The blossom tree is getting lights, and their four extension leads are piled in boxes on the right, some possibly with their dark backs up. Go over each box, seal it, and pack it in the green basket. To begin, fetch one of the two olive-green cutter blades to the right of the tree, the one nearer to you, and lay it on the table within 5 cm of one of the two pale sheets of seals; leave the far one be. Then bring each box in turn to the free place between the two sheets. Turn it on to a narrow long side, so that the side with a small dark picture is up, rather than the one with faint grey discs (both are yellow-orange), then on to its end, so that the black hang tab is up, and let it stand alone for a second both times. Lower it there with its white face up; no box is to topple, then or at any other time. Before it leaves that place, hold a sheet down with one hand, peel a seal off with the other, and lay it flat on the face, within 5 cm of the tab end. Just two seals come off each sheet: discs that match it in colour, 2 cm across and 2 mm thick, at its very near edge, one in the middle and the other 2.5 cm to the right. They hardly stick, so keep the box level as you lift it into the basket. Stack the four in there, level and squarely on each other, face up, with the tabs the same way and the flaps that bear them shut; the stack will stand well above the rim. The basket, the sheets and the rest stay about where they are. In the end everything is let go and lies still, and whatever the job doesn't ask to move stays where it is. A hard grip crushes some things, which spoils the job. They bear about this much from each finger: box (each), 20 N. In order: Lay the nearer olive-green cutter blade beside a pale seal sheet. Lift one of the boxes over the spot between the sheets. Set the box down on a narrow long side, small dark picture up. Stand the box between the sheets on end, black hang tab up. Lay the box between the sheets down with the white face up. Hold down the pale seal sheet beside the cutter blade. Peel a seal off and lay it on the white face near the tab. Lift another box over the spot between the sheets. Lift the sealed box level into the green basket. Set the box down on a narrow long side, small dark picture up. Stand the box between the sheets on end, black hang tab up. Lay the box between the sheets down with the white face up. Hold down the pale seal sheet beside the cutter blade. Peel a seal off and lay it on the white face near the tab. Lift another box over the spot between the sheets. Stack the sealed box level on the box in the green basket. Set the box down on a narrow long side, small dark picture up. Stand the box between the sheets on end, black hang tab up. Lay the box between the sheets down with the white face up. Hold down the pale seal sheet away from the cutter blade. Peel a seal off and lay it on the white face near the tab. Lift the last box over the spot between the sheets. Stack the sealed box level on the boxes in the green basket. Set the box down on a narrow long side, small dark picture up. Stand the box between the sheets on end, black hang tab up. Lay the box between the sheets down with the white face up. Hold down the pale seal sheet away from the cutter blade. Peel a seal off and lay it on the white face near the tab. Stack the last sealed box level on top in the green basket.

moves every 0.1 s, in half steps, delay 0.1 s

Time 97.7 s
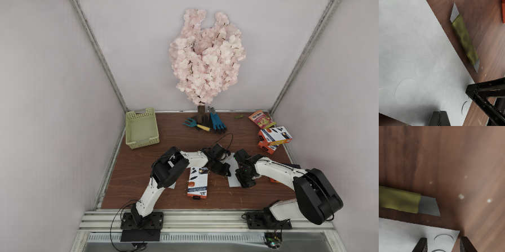C550 R570718326500600498530498405035 L556717337570568478554430454002

L494510500
L493510498
R500504500 L493508498
R500508500 L493508498
R500508500 L493510498
R500504500 L495508497
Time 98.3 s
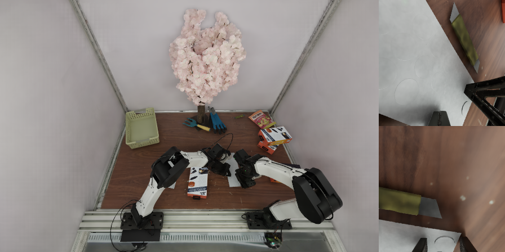C550 R570719326500600498530498405035 L557717337570568478554430454002

R500504500 L495508497
R500504500 L493508498
R500504500 L494508500
R500504500 L494508500
R500504500 L495508497
R500504500 L495508497
R500504500500500500479 L495508497
R500504500500500500479 L494508500
R501504497500500500488 L493508498
